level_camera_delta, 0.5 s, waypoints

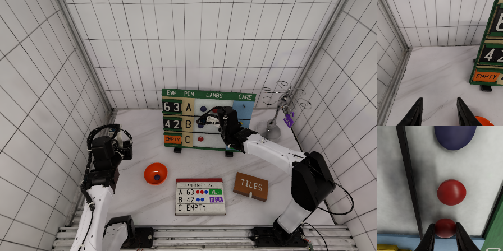R 169 628 608, 11 33 94, 2 -94 33, 28. L -272 642 458, 1 43 90, 100 0 -1, 44. Camera 885, 0 76 65, 100 1 0

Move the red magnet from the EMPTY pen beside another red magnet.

R501492508502499501496 L500500500500500500501
